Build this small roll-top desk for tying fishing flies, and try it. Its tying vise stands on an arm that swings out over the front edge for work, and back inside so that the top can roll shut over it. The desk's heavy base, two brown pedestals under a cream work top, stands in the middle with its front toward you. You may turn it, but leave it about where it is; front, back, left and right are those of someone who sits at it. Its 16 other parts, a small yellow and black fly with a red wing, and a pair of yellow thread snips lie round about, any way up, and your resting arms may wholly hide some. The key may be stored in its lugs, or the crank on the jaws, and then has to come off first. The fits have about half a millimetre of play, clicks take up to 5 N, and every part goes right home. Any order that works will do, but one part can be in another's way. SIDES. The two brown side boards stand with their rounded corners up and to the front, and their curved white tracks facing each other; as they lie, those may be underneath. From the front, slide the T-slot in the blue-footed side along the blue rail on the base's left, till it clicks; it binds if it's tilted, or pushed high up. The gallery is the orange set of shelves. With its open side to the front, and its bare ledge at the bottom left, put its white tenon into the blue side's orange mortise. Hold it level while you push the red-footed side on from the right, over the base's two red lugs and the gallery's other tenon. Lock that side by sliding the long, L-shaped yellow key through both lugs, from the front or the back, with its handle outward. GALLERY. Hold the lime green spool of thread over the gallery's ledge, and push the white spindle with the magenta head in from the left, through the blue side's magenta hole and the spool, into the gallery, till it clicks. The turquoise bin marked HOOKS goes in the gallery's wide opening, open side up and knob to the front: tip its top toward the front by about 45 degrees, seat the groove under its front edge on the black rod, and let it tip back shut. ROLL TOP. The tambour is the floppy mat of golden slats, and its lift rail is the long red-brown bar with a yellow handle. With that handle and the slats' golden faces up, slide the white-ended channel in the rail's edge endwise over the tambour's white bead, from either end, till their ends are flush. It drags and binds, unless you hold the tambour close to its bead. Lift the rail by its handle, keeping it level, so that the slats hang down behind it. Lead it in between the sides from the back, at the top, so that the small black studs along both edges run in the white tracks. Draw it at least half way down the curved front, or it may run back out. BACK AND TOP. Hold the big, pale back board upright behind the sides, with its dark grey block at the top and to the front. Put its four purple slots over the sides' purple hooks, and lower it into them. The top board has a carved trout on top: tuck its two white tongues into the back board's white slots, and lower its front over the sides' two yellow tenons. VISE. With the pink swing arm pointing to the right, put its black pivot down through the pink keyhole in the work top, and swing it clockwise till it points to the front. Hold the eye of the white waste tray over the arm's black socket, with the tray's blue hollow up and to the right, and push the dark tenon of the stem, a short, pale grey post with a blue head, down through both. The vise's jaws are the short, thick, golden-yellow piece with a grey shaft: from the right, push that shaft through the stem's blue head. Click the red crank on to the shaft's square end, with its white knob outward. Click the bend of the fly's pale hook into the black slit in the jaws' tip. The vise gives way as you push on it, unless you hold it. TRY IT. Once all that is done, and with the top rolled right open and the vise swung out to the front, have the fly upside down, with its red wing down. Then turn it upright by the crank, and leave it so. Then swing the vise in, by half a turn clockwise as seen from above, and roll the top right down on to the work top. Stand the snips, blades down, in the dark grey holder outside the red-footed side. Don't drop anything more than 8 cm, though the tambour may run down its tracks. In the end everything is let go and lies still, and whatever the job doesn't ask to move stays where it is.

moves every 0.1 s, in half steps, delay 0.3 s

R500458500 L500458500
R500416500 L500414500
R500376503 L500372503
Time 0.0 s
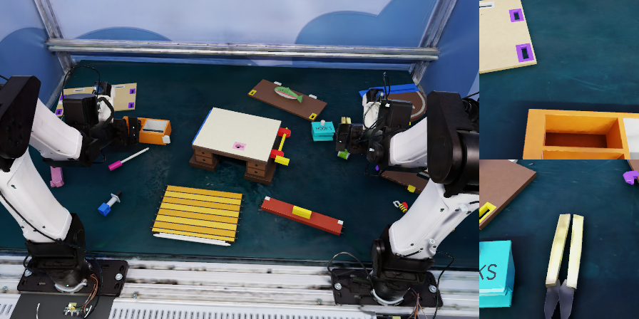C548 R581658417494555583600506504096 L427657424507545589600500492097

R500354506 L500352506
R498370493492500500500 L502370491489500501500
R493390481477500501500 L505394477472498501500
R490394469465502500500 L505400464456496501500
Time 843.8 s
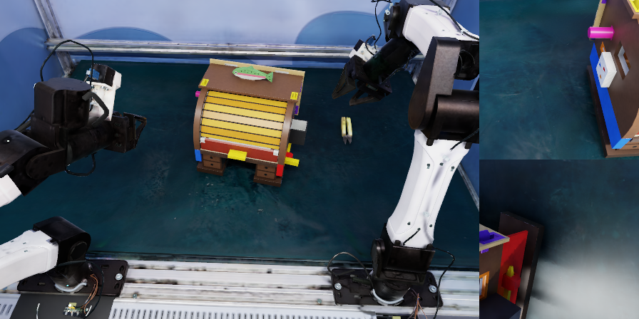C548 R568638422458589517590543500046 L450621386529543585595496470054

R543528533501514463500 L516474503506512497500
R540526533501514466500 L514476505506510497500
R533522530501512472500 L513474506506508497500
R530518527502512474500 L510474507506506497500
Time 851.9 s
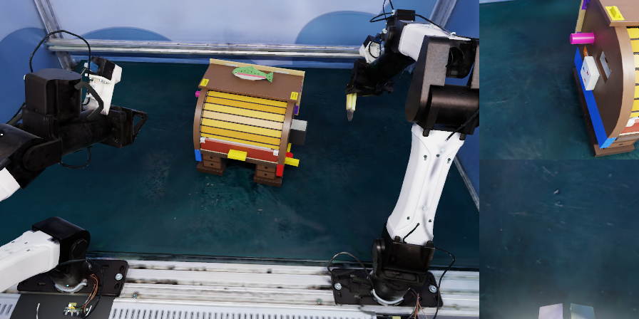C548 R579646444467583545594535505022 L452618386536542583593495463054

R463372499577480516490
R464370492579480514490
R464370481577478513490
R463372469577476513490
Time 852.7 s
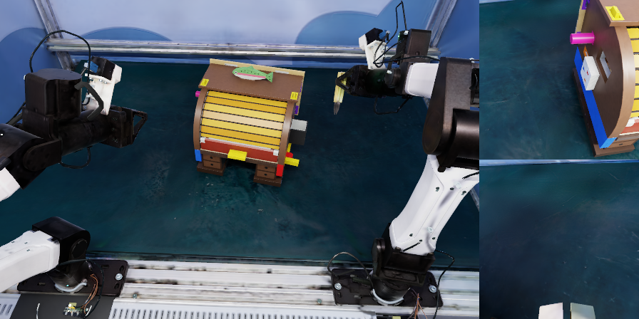C548 R567631435446547570584539539022 L452618386536542583593495463054

R465402449561480504490
R467416444554482503490
R461418438555482504490
R459418436557482503490
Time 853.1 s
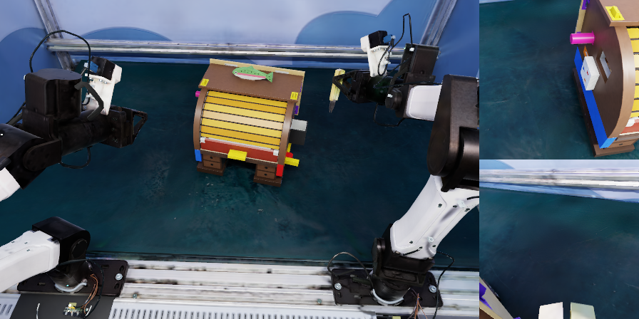C548 R563624427438529573578532554022 L452618386536542583593495463054

R457426434552484502490
R449428435551484500490
R443432438551484500490
R454440450543488501490
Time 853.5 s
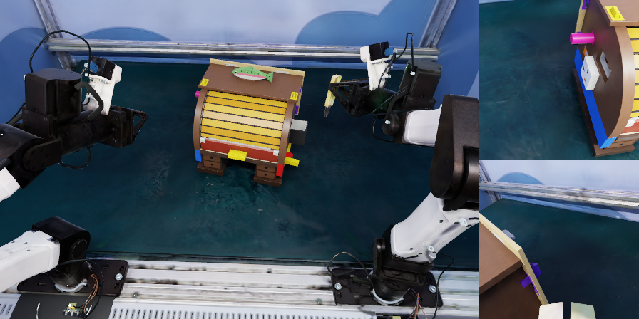C548 R558622418432516572573525563022 L452618386536542583593495463054

R458446460537492501490
R461444465534494501490
R465448471531496501490
R476452479527500503490
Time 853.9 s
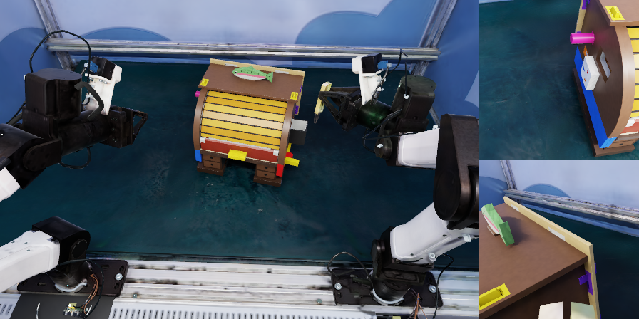C548 R550620409427506568568516572022 L452618386536542583593495463054

R484454488523504502490
R485458489521504503490
R485458489520504502490
R491466492519504503490
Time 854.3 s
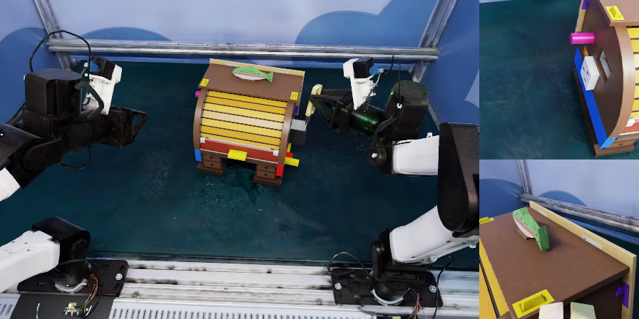C548 R545619405424502565565512575022 L452618386536542583593495463054

R494472495519504503490
R497474494519504503490
R496478496517504502490
R496480499516504503490
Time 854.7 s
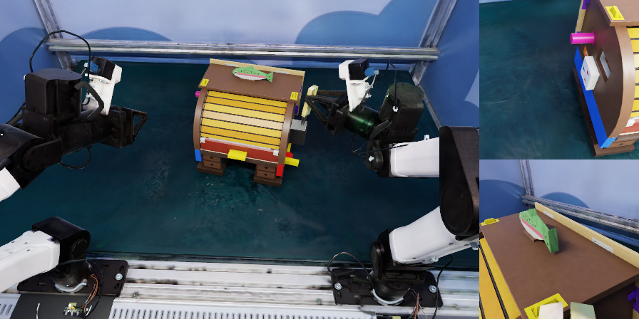C548 R543619404424501565565511575023 L452618386536542583593495463054

R496478499517504502490
R497476497516502503490
R497470497517502502490
R497466497517502502490
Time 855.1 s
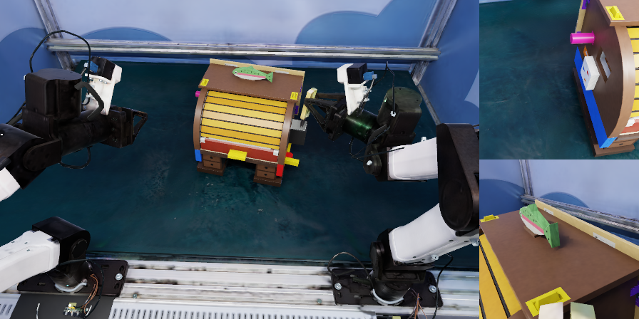C548 R543620404424501565565511575023 L452618386536542583593495463054

R498466496517502502490
R498466496516502503490
R498466496516502503490
R500470497514502502490
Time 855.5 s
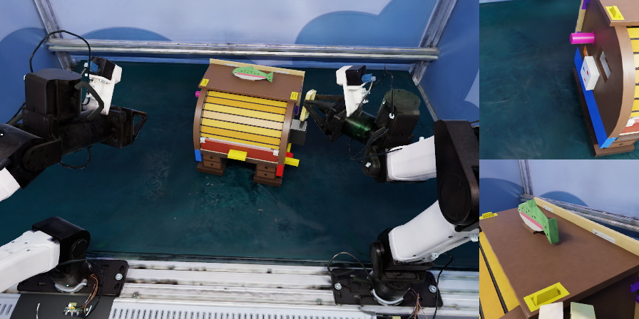C548 R542621404424501566565510575023 L452618386536542583593495463054

R500476497510502501490
R501482499507502501490
R500488497
hold
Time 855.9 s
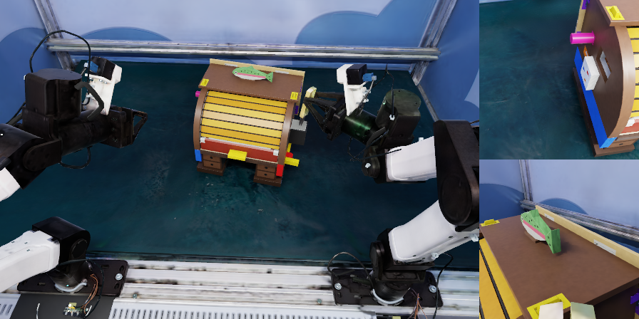C548 R542619404425497566566507575023 L452618386536542583593495463054

hold
hold
hold
R499514501
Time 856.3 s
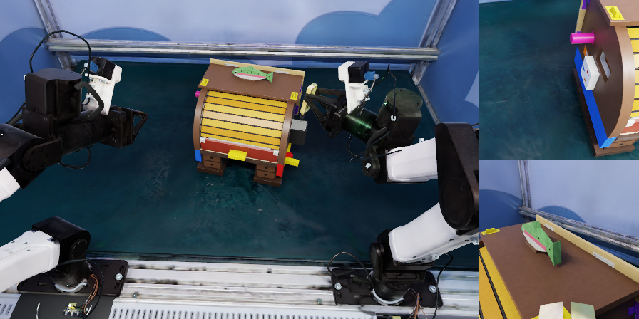C548 R542617404425495566566505575023 L452618386536542583593495463054

R497528503
R496538504
R496542504
R497524503
R497514503
R497512503
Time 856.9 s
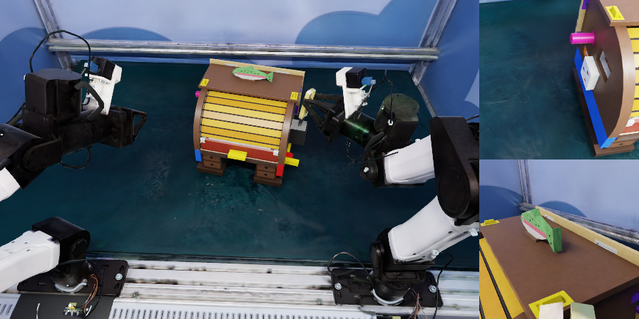C548 R542622404425497566566507575023 L452618386536542583593495463054

R497520503
R497518503
R497514503
R497512503
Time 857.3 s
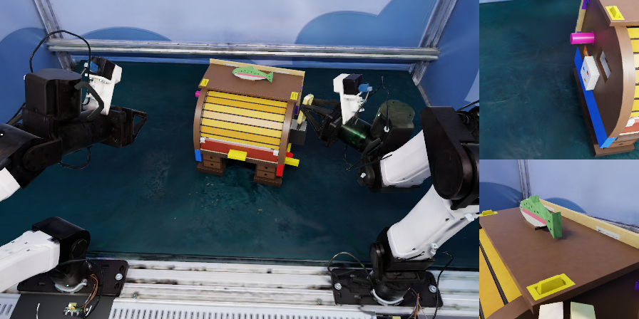C548 R541624404425496566566507575023 L452618386536542583593495463054

R499518504
R499522504
R500516503
R499508501
